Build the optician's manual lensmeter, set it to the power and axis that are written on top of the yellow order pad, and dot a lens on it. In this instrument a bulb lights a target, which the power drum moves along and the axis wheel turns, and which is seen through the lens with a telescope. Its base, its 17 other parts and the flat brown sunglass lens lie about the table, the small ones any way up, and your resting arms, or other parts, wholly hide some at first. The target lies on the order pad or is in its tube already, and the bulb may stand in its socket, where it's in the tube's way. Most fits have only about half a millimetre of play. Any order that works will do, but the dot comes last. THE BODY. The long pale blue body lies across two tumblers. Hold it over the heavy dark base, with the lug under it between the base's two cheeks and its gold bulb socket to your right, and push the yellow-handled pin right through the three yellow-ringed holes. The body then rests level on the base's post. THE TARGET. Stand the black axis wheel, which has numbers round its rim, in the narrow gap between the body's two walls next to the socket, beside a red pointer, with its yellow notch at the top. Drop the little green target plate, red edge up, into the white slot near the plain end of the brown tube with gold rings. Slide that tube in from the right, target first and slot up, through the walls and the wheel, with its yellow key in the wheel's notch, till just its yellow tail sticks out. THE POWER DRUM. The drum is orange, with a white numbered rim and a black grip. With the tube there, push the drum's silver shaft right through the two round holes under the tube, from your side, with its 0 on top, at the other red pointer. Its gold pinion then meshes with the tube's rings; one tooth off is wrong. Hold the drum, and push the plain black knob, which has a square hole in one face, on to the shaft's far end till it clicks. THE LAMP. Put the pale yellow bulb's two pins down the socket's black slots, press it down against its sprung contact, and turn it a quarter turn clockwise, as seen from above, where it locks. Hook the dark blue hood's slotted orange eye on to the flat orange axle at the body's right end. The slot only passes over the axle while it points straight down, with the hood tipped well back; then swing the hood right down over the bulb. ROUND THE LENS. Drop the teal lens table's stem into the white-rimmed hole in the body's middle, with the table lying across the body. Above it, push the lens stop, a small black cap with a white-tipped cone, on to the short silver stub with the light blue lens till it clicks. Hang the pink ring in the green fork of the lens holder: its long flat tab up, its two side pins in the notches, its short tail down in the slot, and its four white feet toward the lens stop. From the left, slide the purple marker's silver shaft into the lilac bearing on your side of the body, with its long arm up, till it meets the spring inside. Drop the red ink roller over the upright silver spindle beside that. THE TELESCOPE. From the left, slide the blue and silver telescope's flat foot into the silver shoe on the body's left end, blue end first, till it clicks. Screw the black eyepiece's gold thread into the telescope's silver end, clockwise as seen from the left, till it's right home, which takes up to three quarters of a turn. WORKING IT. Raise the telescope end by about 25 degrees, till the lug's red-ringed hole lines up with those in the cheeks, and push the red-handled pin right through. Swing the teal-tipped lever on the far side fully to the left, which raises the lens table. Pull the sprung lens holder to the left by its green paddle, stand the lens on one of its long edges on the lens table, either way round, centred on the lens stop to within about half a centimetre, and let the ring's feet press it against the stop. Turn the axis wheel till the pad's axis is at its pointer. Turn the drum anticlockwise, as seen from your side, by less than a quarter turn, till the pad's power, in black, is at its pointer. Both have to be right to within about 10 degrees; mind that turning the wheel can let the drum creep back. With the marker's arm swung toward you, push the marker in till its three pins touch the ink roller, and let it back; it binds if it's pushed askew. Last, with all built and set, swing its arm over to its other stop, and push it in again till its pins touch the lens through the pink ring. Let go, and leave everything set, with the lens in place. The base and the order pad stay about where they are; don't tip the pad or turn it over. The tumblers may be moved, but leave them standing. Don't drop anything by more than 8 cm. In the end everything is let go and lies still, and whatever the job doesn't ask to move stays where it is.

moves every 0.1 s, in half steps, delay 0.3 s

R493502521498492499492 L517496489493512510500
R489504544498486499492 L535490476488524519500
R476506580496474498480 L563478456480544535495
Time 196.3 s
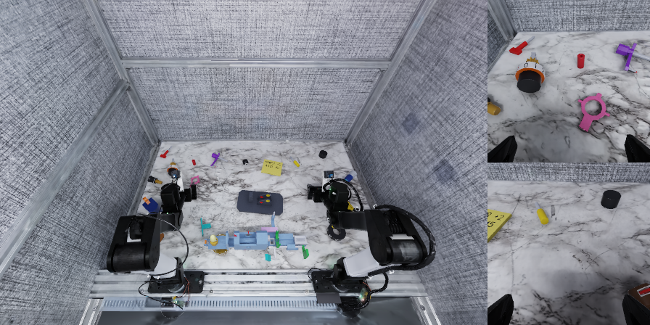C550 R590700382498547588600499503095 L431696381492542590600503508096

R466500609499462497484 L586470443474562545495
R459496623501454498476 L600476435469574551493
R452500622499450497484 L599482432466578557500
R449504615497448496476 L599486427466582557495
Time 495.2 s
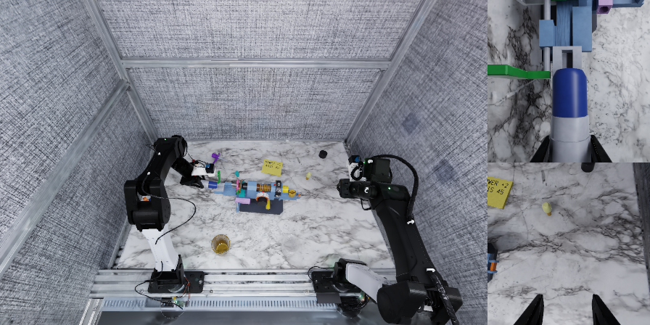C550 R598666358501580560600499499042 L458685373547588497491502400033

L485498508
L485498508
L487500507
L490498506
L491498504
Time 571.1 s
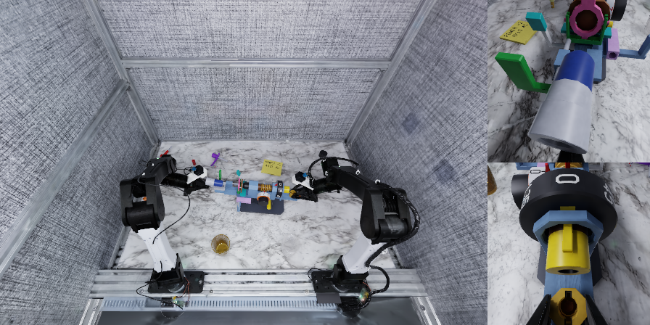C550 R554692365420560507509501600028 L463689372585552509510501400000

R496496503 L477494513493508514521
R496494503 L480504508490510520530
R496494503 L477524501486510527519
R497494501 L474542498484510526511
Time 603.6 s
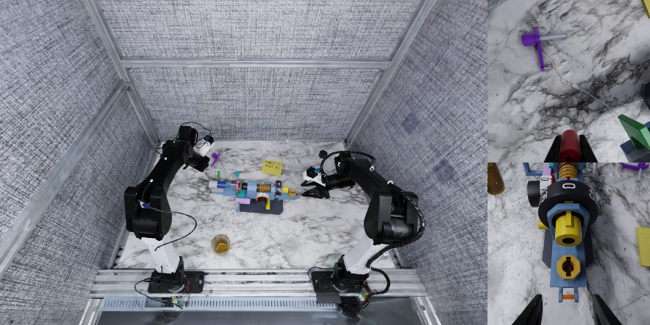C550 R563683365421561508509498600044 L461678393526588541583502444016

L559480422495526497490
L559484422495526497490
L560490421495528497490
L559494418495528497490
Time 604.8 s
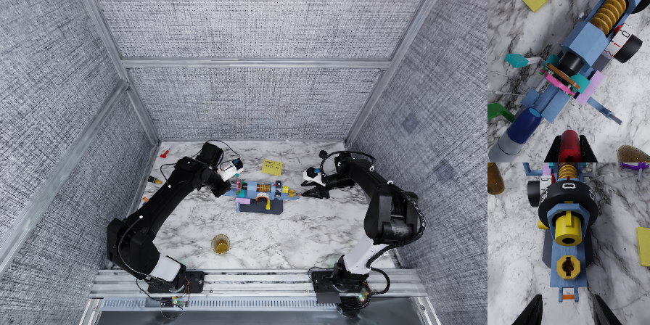C550 R563683365421561508509498600044 L488670358540588526553502415016

L519514472494506499490
L517518475496506500490
L518514482
L514510490499504497490
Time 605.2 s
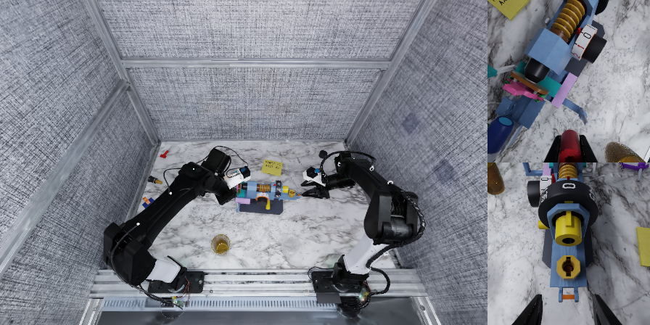C550 R563683365421561508509498600044 L493670350542588522545501411016

L512506499
L509508505
L509512505
L509514505
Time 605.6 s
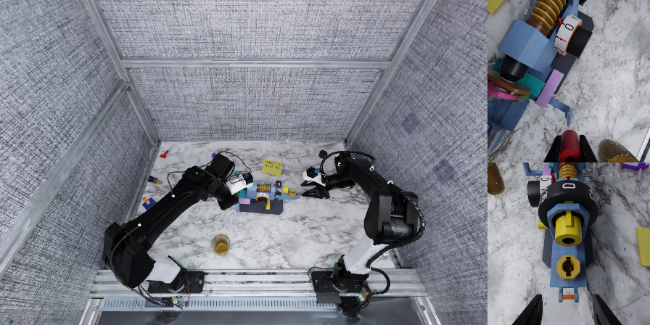C550 R563683365421561508509498600044 L495673346541589519542499409016

L510506507
L510498507503500495490
L510494507503500495490
L510494507
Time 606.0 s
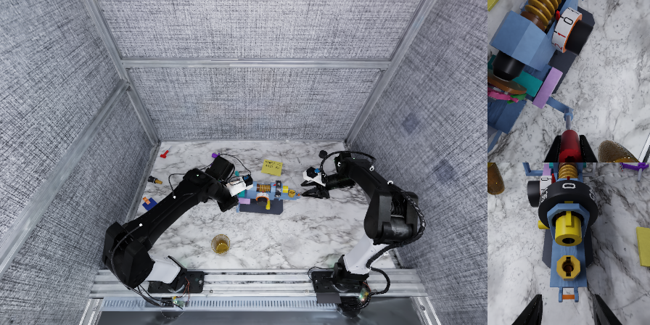C550 R563683365421561508509498600044 L495676346541589518542499409016

L509494505
L509494505
L509496505
L507496504
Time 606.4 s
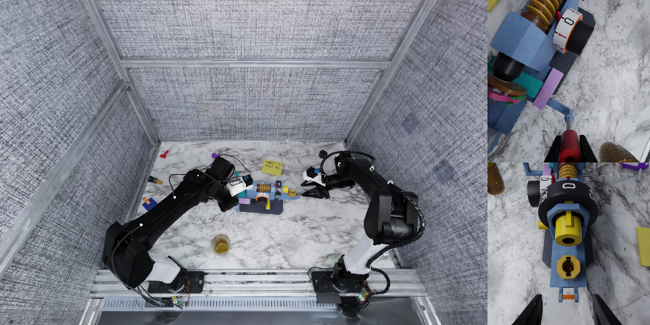C550 R563683365421561508509498600044 L495676346542589519542499409016

L506498501
L504498500
hold
hold
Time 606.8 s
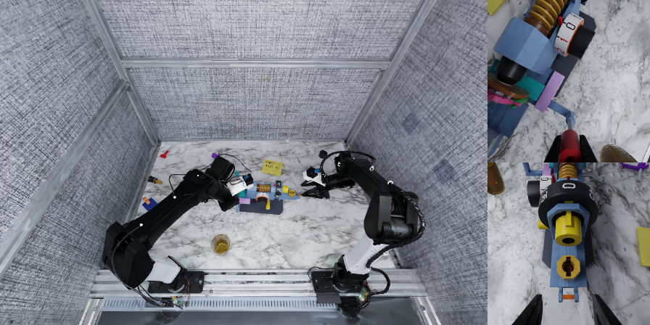C550 R563683365421561508509498600044 L496676347543588520542500409016

hold
L502502501
L504504502
L504506502501498498490
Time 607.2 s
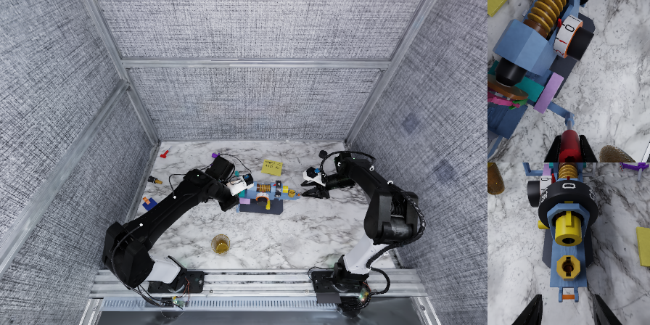C550 R563683365421561508509498600044 L496676347543588519542499409016

L504508502
L502512501
L499516497
L497520496
L496520498
L496516498
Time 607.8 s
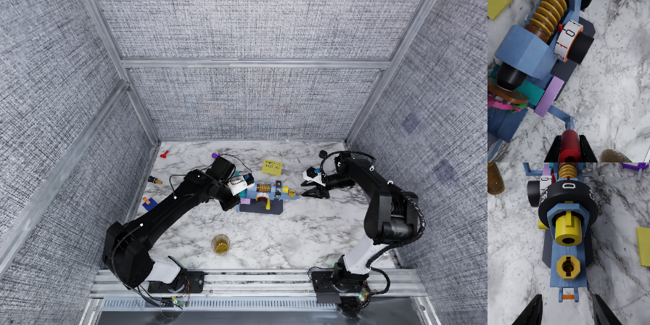C550 R563683365421561508509498600044 L497676347544587520543499410016

L496514498
L496514498
L496514498
L496514498
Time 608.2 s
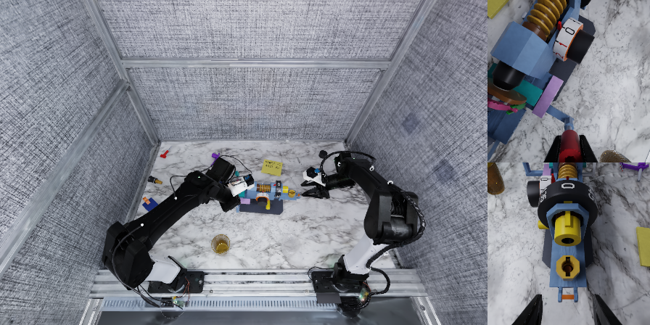C550 R563683365421561508509498600044 L497677347544587520543499410016

L496514498
L496514498
L498512499
L498512499
